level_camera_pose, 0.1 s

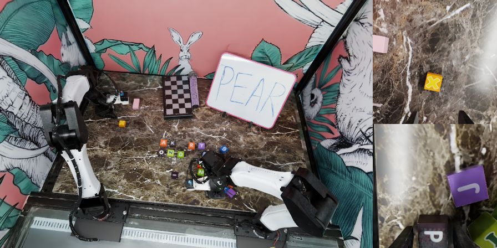R 107 898 251, -21 98 -1, -3 0 100, 41. L -311 811 571, 34 94 5, 17 -1 -99, 40. Camera 920, 2 84 54, 100 -2 0
R527725313479598499497500600041 L422703393534594505517499401040

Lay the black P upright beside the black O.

R527725313480598499497500600042
